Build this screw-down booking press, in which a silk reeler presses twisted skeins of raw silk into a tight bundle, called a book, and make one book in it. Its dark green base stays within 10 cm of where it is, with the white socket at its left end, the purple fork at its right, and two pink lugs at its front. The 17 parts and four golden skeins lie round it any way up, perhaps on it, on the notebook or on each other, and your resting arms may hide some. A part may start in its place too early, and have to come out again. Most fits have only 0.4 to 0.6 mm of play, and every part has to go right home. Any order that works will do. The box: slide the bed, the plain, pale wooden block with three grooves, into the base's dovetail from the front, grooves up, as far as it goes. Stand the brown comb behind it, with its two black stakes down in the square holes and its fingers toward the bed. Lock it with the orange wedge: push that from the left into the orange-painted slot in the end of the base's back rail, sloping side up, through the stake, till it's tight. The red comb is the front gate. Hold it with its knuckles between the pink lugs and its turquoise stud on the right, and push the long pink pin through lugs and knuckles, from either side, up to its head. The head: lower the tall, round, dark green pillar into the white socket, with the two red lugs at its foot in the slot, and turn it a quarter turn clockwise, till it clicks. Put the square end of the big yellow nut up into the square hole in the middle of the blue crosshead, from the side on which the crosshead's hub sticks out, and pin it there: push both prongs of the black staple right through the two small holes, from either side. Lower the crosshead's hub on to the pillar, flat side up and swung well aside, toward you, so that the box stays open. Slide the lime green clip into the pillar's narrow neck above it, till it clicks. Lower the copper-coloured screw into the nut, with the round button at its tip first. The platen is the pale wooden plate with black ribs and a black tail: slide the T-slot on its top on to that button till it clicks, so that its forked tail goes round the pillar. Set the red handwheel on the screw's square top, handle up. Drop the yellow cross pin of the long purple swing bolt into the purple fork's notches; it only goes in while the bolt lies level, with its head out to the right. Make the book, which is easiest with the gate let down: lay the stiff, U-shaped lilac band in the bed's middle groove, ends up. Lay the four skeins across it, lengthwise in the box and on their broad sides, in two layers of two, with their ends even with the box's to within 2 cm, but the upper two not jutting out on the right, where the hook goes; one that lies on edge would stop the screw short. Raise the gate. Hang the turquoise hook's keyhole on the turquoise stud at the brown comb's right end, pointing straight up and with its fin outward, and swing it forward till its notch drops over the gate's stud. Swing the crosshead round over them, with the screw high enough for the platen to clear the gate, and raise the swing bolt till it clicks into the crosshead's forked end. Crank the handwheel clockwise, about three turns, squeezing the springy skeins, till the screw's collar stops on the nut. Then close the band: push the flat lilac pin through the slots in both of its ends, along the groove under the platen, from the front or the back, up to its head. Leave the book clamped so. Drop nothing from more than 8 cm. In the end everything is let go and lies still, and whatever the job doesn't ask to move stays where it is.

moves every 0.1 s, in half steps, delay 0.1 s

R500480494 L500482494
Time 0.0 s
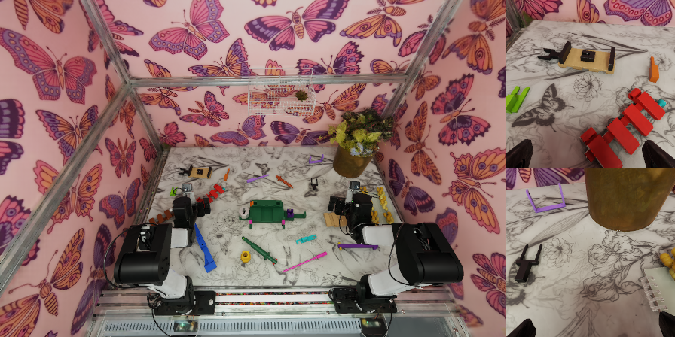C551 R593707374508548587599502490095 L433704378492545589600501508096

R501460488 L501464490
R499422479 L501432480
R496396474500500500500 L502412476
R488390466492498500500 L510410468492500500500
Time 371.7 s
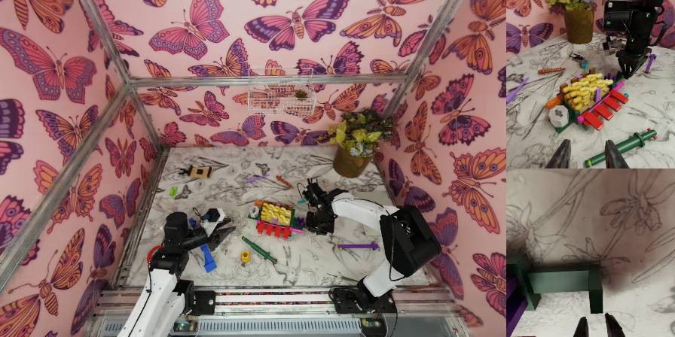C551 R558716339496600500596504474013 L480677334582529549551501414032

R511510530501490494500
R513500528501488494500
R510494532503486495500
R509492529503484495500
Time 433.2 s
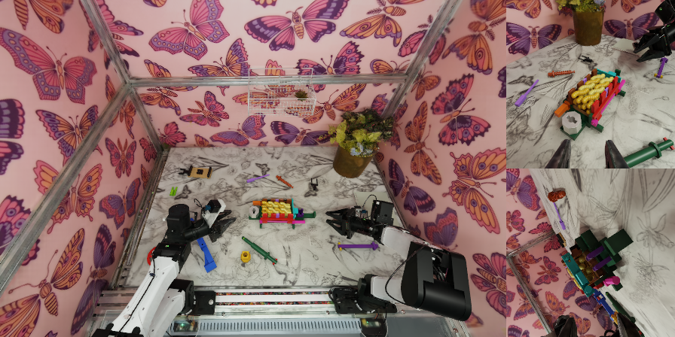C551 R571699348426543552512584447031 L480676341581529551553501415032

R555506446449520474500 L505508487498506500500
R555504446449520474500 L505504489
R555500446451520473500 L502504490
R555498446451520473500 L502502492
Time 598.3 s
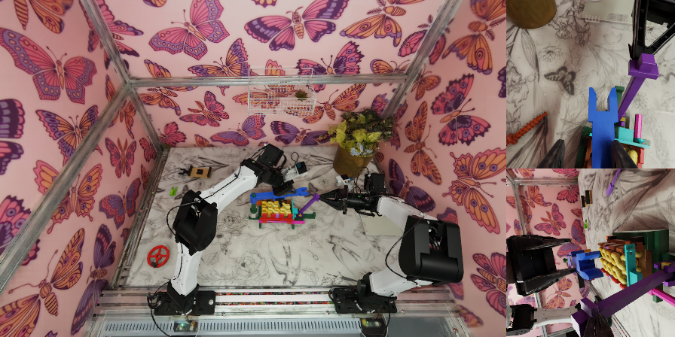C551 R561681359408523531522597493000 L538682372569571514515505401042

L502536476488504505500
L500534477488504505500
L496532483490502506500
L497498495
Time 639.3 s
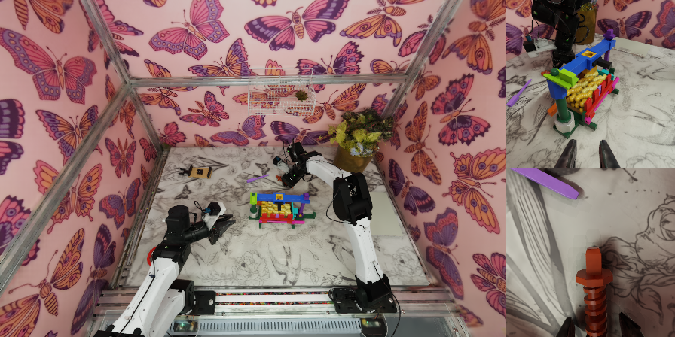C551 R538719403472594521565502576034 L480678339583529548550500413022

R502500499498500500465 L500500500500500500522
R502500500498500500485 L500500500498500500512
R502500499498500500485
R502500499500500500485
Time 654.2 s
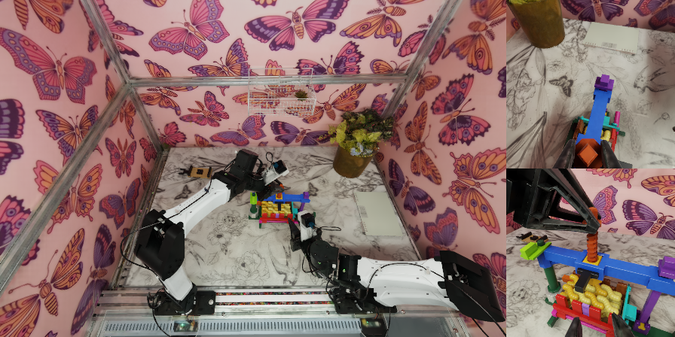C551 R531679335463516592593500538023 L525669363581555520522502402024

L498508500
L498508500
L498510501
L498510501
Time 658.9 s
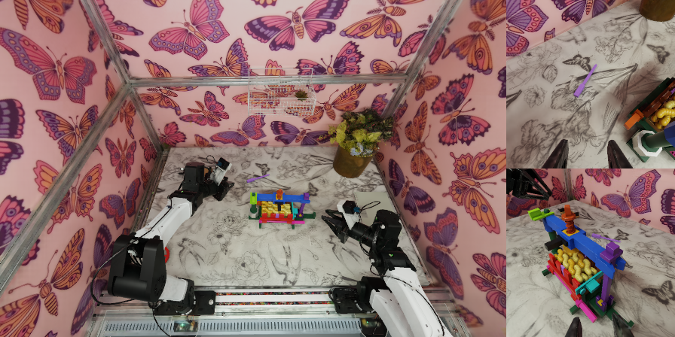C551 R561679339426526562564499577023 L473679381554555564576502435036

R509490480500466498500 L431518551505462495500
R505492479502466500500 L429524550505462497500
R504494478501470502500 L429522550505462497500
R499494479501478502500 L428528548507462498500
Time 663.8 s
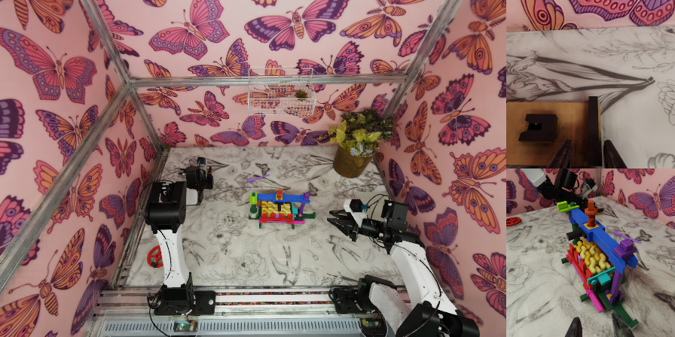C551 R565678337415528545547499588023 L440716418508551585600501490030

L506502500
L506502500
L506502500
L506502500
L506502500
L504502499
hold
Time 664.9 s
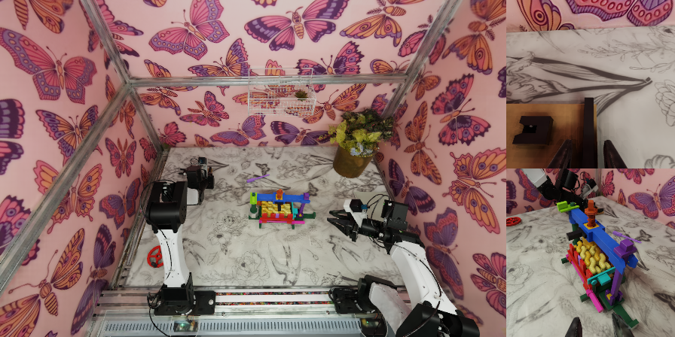C551 R565678337415528545547499588023 L441716418508551585599501490021

L500500500500500500488
L498500500500500500492
L498500500500500500492
L500502500500500500492
R499490512499492498500 L500480500
R497482526497484495500 L500462500
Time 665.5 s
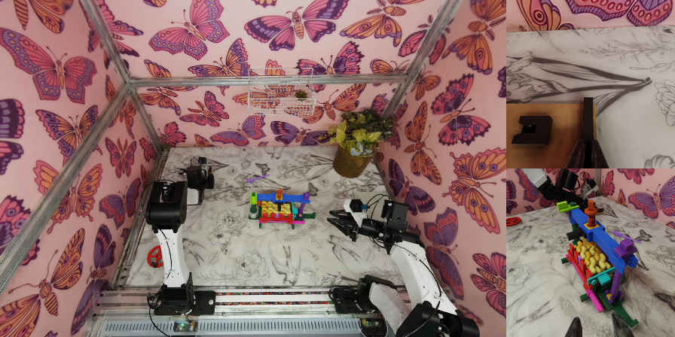C551 R565678337415528545547499588023 L441716419508551585599501490009

R497468543498474491500 L499432496
R491470543495466488500 L499404489
R488482522496470491500 L498402491
R485480509499472489500 L496398474506500501492
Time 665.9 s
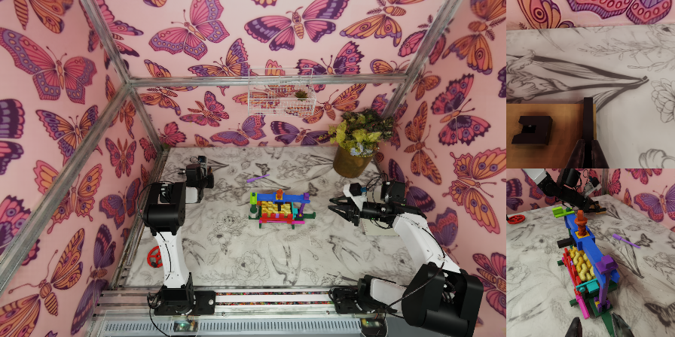C551 R566672347412532535537499593023 L441712417509554583599501490009

R487486503494474490500 L495410453506500501492
R488484514490472489500 L493418432
R489488512490474491500 L503426422
R489492503489476493500 L516430422
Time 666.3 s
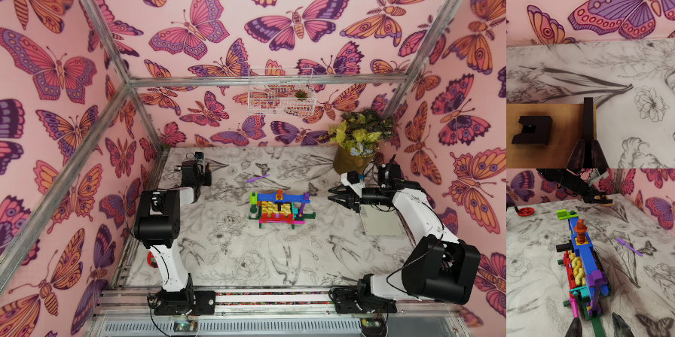C551 R566667355410537524524495597023 L441700410509553584599501490009

R488492497489478495500 L524436422
R490496489488482497500 L538438423
R490502483490488498500 L548440428
R490508475490492499500 L549444428502496499492
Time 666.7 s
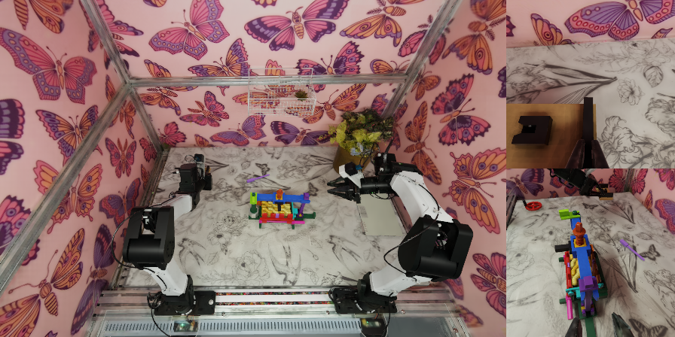C551 R566665358410540517517496598023 L446692400509553584599501488009

R491508477490494499500 L530462448
R492506482491496502500 L526466449500492500492
R492506483491496502500 L528466445500492500492
R493504486493498502500 L540458434500492500492
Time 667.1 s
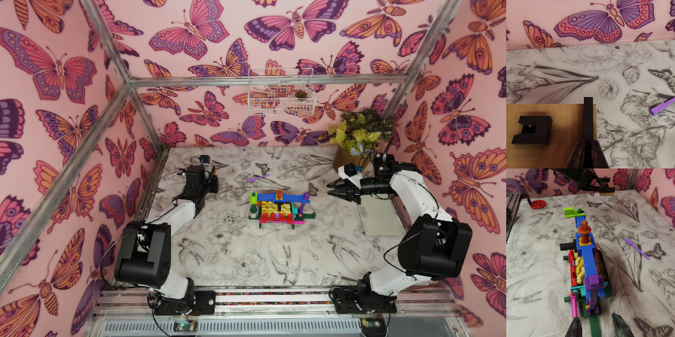C551 R566665356410541515515497599023 L453686393509552585599501488009

R496504491 L530460448
R498504493 L526460449502494500492
R499504496 L527468445500492500492
R499504498 L535462435500492502492
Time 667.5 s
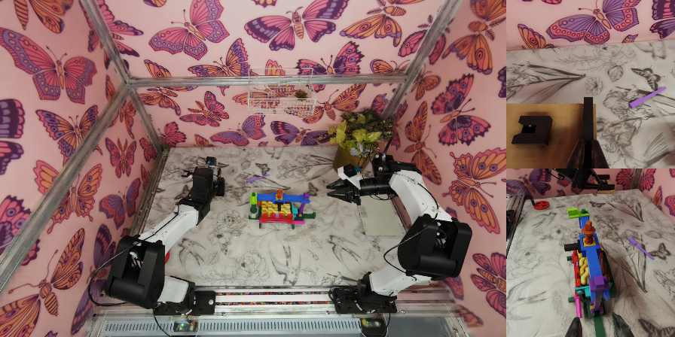C551 R565665355410541513514499599023 L461680385510552585599501488009

L526466449500494500492
L519466449500490500492
L519464449500488500492
L534450441502490500492
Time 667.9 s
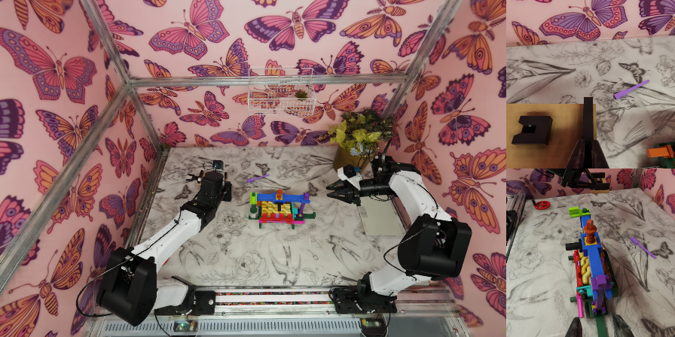C551 R565666354410541513514500599023 L468677377509554584599501488009

L524446456507492498492
L517440459509490498492
L518444455507488498492
L531440444504488499492
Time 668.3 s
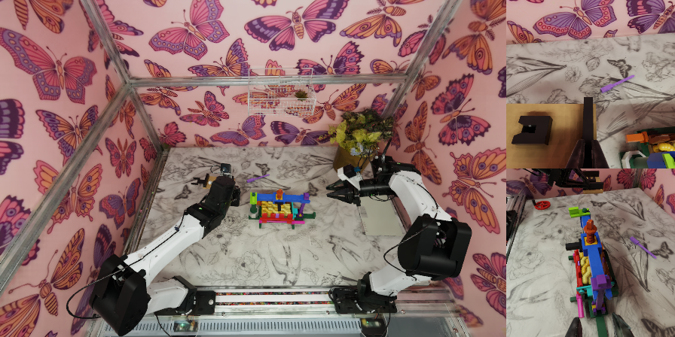C551 R565666354410541513514500599023 L476673370509554584599502488009

L521446458507490498492
L513448458507488498492
L512454452504486499492
L526446440504486501492
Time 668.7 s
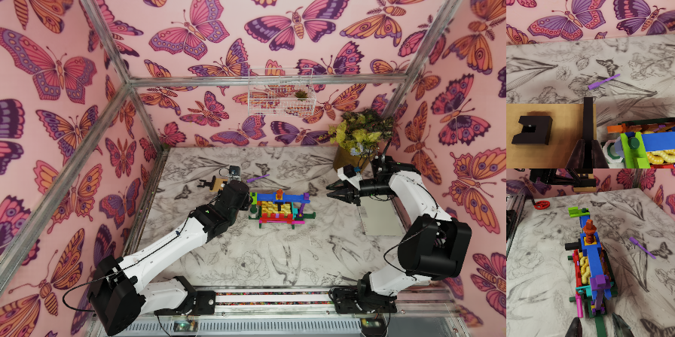C551 R565666355410541513514500599023 L484668363510553584599501488009

L517450457504488499492
L512468460504486501492
L513488456501484504492
L531492444501486504492
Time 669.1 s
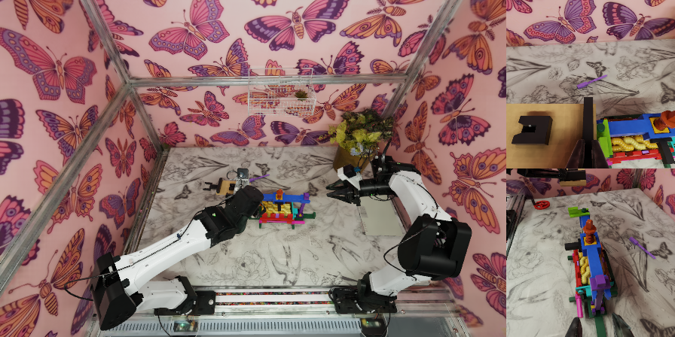C551 R565666355410541513514500599023 L492661355510552585599500488009

L519488459503488503492
L511494466506486501492
L513504464505484503492
L532510455505486503492
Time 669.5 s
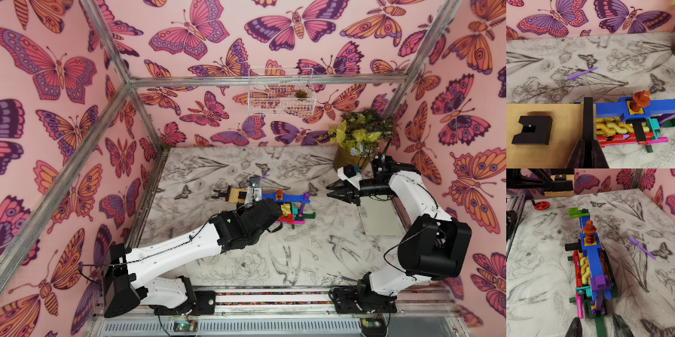C551 R565666355409540513514500599023 L500662347510553584599500489009

L524504465506490501492
L514508470506486501492
L514510470508486502492
L530516462508486502492
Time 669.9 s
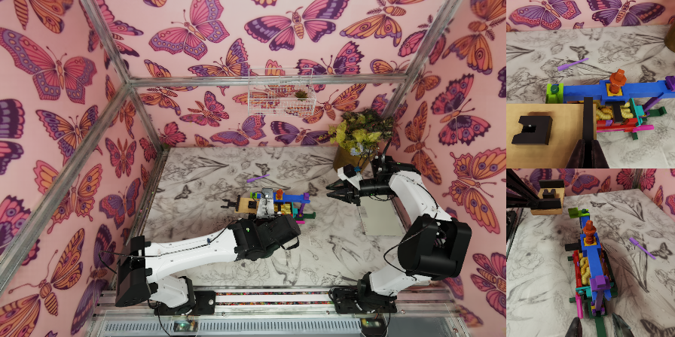C551 R565666355409540513514500599023 L509666341509554584599500489009

L520512470508490502492
L515510473508488502492
L518508471510488502492
L532512465510488502492
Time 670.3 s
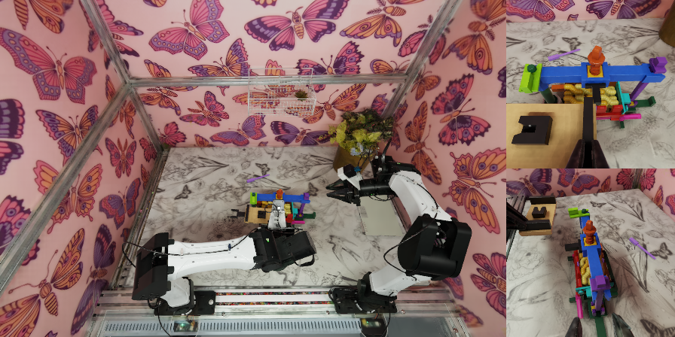C551 R565666355409540513514500599023 L517672334508554584600499491009

L520510470509492504492
L513510472509492506492
L515508473509490506492
L531514467511490507492
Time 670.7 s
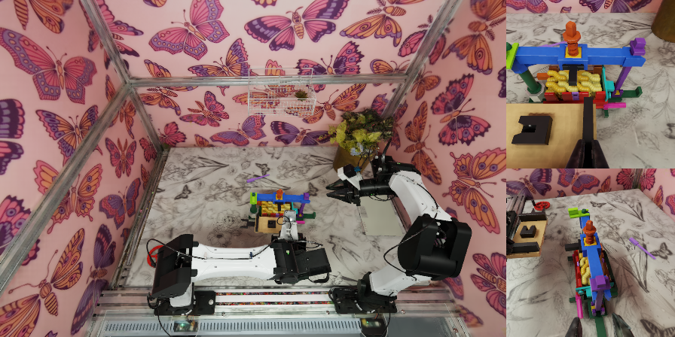C551 R565666355409540513514500599023 L525676328508554584600498492009

L517510473511494507492
L513518481510494509492
L517518490510492509492
L534526488512492509492
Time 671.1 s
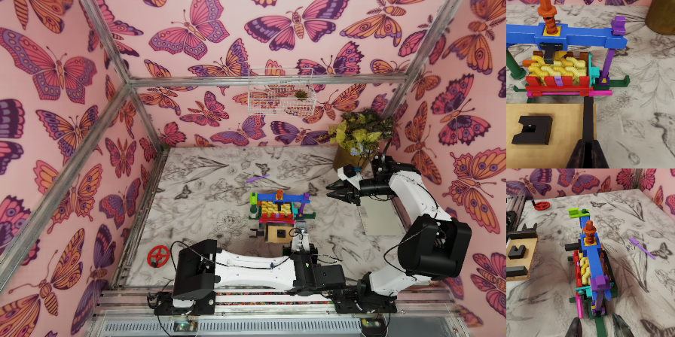C551 R565666355409540513514500599023 L534682322507554584600496494009

L525536517512494509492
L506536543512496511492
L493526566510496509492
L489520576512496509492
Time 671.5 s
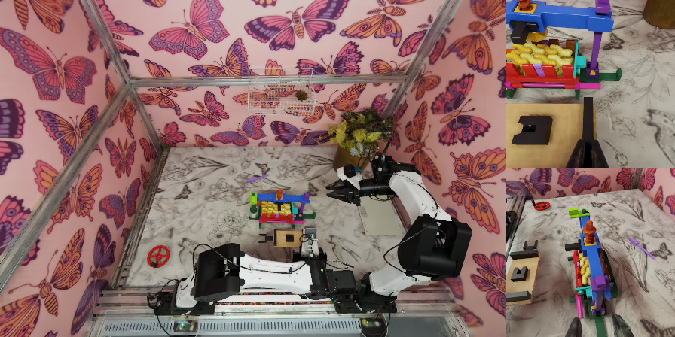C551 R565666355409540513514500599023 L541689323506554584600496495009

L487518567509500513492
L489516553509502513492
L489510543509504513492
L486506530507502514492
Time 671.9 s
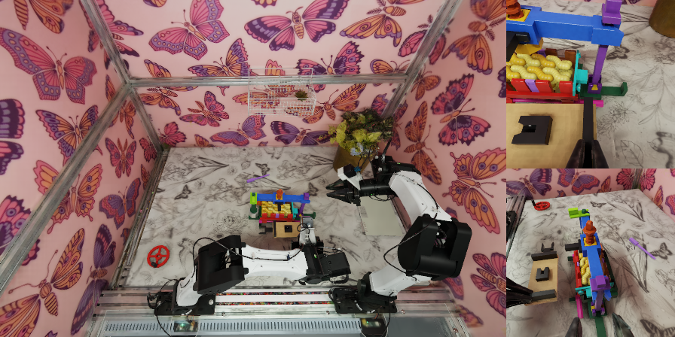C551 R565666355409540513514500599023 L541693332506552585600494497009

L483504525505502514492
L484504523505502514492
L481506524505500514492
L479508526502500515492
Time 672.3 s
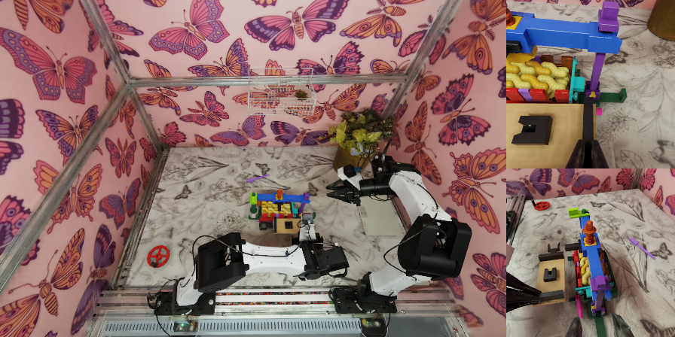C551 R565666355409540513514500599023 L542693336506551586600495496009

L479508524502500515492
L479512524502500515492
L480512515502500515492
L479514511500500515492
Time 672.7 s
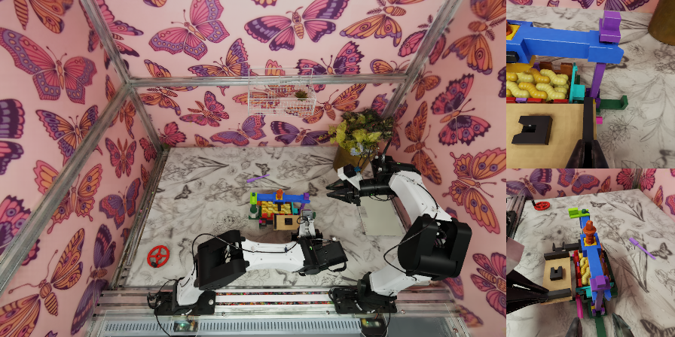C551 R565666355409540513514500599023 L542693339506550586600495496009

L478512505500500515492
L478510505500500515492
L476510504500500515492
L476510504500500515492
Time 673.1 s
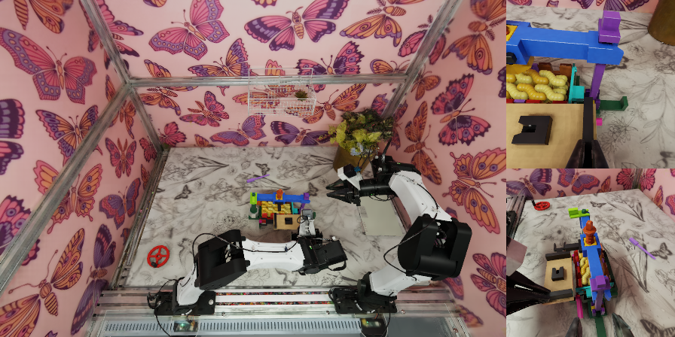C551 R565666355409540513514500599023 L542693339506550586600496496009

L481508503501500513492
L487502503502500509492
L491496502
L494496500
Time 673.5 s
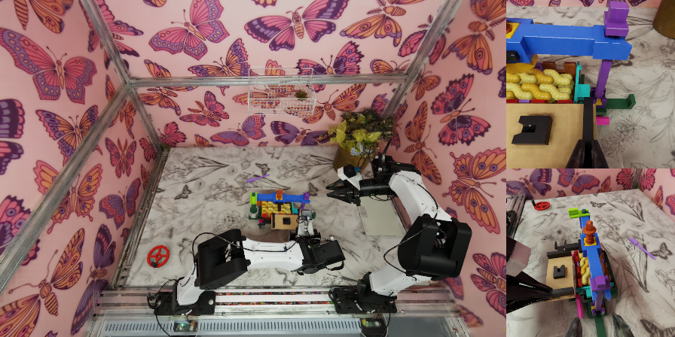C551 R565666355409540513514500599023 L540695340504551586600499495009

L496496501
L498492501
L498492501
L498492501
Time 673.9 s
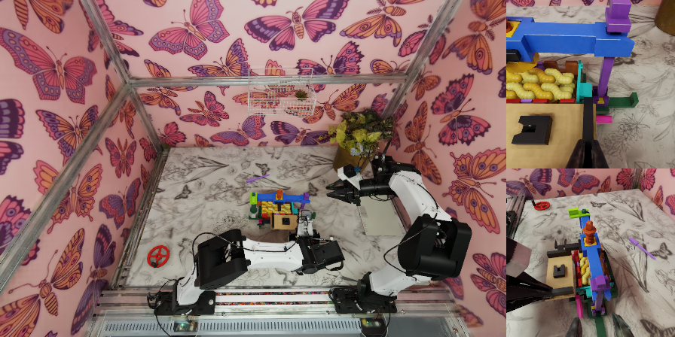C551 R565666355409540513514500599023 L540695340504551586600501495009

L498492501
L500494502
L500494502
L500494500
L500494500
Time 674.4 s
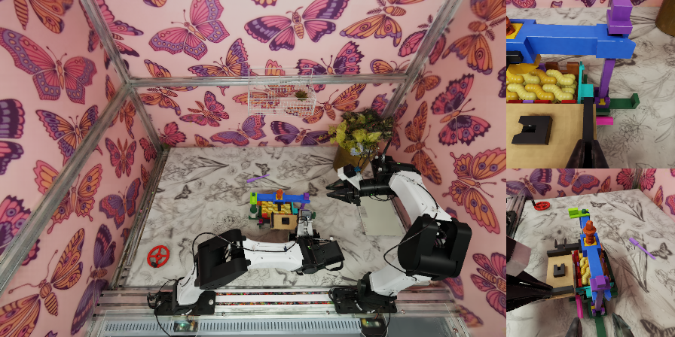C551 R565666355409540513514500599023 L539695340503550586600501495009

L500496500
L502496500
L502496500
L502494500
L502494500
L502496500
L502496500
L502494507
L501496513499498498492
L502496517
L504496516497500497492
L509498515
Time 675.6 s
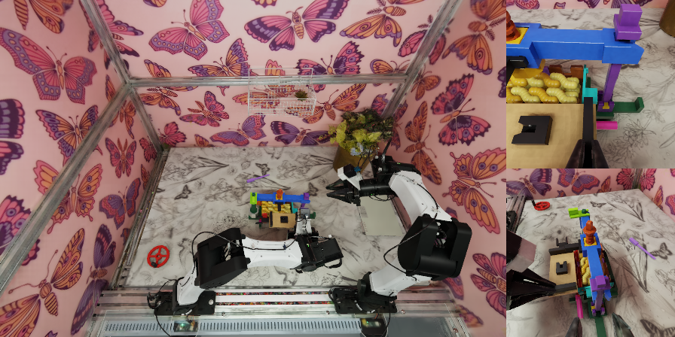C551 R565666355409540513514500599023 L538695342501550587600502497009

L513498514497502497492
L515500514495504495492
L516502510495504495492
L518502511495504495492
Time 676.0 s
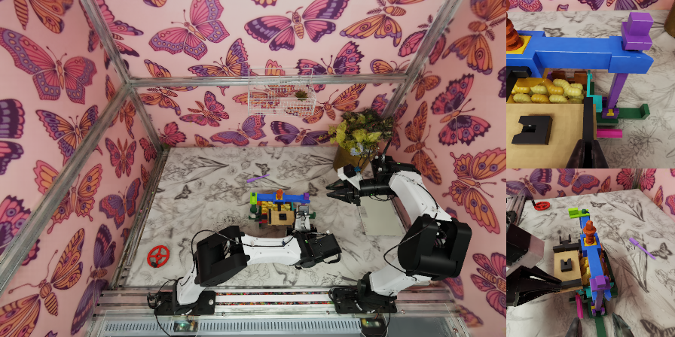C551 R565666355409540513514500599023 L537694345500550587600503498009

L518504511495504495492
L519504513495504497492
L520504511495506495492
L522506512495506495492
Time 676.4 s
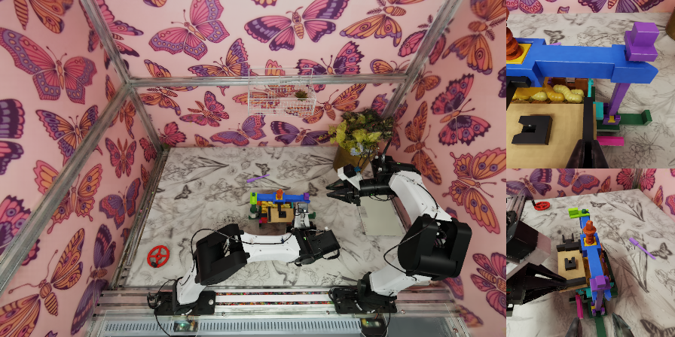C551 R565666355409540513514500599023 L537694347500549587600503499009

L522508512495506495492
L521508514493506496492
L519510513493506496492
L521510516493506496492
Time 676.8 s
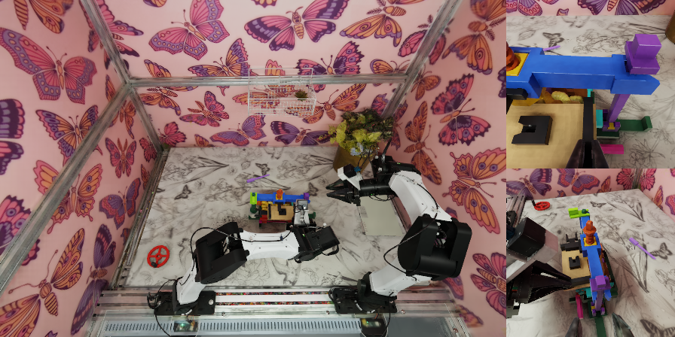C551 R565666355409540513514500599023 L537693350500549587600502499009

L523510514495506497492
L525510515495506497492
L525510515495506495492
L525510517495506495492
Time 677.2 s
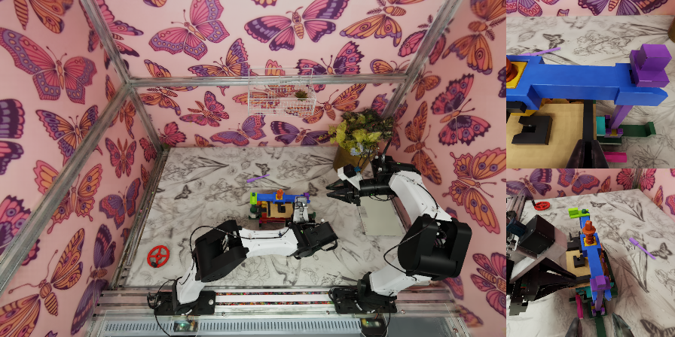C551 R565666355409540513514500599023 L537693352500550587600502499009

L524512519495506495492
L524512519495506497492
L527512517495506497492
L527512523495506497492
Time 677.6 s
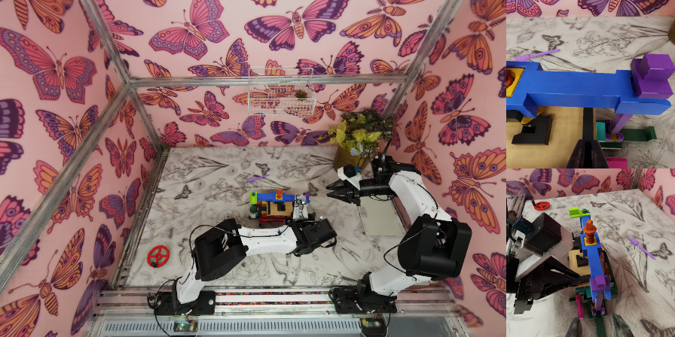C551 R565666355409540513514500599023 L537693354500550587600502499009

L526512527497506497492
L526514529497506497492
L500500500500500500492
L500500500
